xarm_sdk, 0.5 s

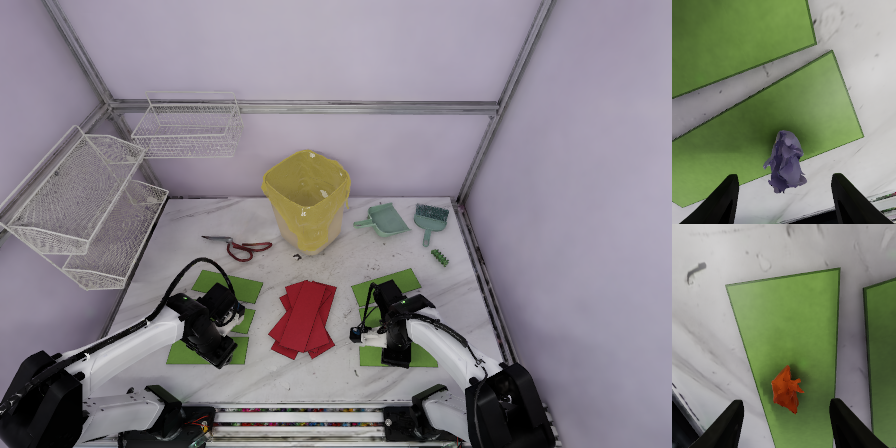R 158 -238 44, 0 0 -100, 99 -14 0, 61. L 152 219 41, -3 2 -100, -50 -87 0, 61. Camera -109 -81 905, 63 -1 -78, 0 -100 1
right.set_servo_cartesian([158.3, -238.0, 43.5, -180.0, 0.0, 81.7])
right.set_gripper_position(559)
left.set_servo_cartesian([151.9, 218.7, 41.2, -180.0, 1.9, -30.1])
left.set_gripper_position(560)

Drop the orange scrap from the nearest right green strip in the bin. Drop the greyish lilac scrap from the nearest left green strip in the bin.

right.set_servo_cartesian([159.2, -237.5, 21.3, -179.7, 0.1, 82.0])
right.set_gripper_position(569)
left.set_servo_cartesian([155.9, 216.0, 20.8, -179.9, 1.2, -30.1])
left.set_gripper_position(563)
